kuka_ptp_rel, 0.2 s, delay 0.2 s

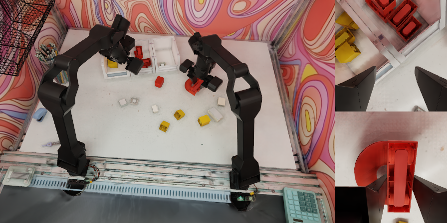R joints 23 127 108 -71 0 58, 394 -140 53, 0 -1 -100, -57 -82 1, 27. L joints -16 112 95 -53 -1 12, 433 184 110, 33 -7 -94, -45 -89 -9, 50. Camera -159 -29 811, 47 2 -88, 8 -100 2

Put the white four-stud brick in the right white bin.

R: PTP_REL {A1 1.22, A2 0.20, A3 -2.01, A4 2.18, A5 0.04, A6 1.28}
R: GRIP(0.0)
L: PTP_REL {A1 0.81, A2 -7.37, A3 -13.22, A4 2.68, A5 4.54, A6 12.40}
L: GRIP(50.1)
